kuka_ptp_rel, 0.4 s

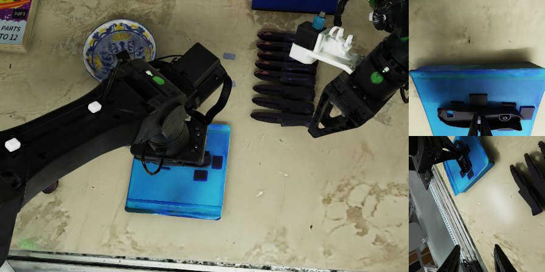R joints 15 105 83 -82 -38 -35, 255 -130 139, -34 56 -76, 59 -51 -63, 39. L joints -42 103 69 -53 2 -34, 237 78 45, -1 -6 -100, -15 -99 6, 0. Camera 3 2 860, 31 4 -95, 1 -100 -4

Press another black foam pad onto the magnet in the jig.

R: GRIP(38.2)
L: PTP_REL {A1 2.30, A2 -1.78, A3 1.35, A4 -3.64, A5 -0.08, A6 -1.76}
L: GRIP(35.0)
